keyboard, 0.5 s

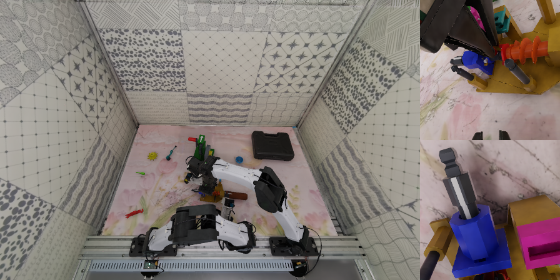R 5 836 355, 0 100 1, 37 -1 93, 7. L 29 829 251, -39 48 79, 84 53 9, 15. Camera 888, 1 77 64, 100 -2 0

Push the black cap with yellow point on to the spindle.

R> a1 r5 w1 z14 L> x1
